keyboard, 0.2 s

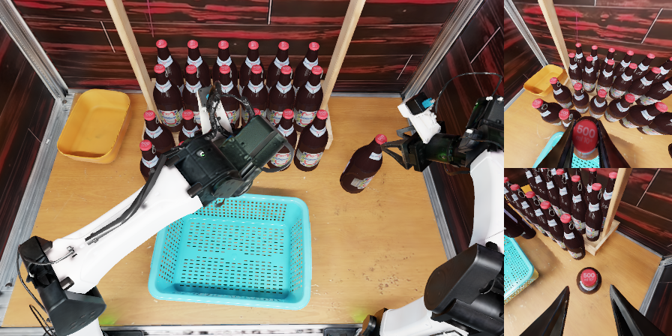R 341 614 412, -50 64 58, 76 1 65, 56. L -62 545 381, -28 49 83, 95 0 32, 29. Camera 867, 3 88 48, 100 -3 0

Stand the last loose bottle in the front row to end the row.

R> a2 f5 w3 L> d3 f17 w5 x29
